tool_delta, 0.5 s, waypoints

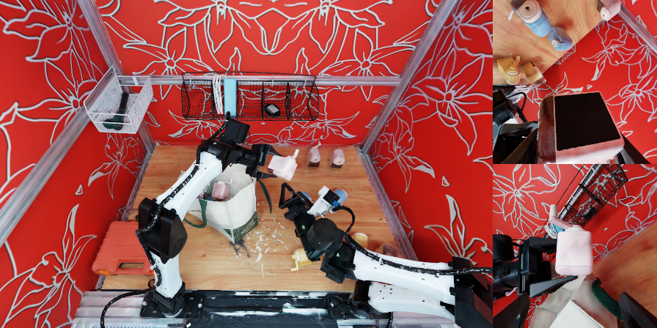R 146 585 395, -21 -5 98, 61 77 17, 87. L 101 579 494, 88 47 9, 24 -60 76, 67. Camera 880, 0 76 65, 100 0 0

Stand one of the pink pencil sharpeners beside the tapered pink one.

R494499571499495499501 L500500500500500500460
